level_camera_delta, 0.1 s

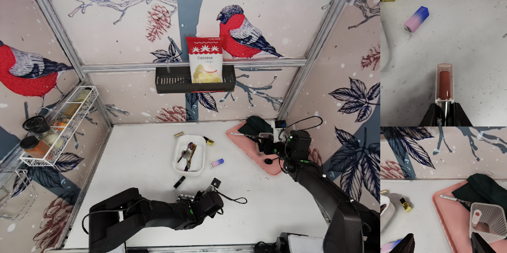R 331 602 500, -22 40 89, 97 14 18, 60. L 81 767 299, 39 67 63, 82 6 -57, 20. Camera 817, -1 72 70, 100 2 0

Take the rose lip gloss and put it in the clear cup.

R460499487478483508499 L517453533520524484486
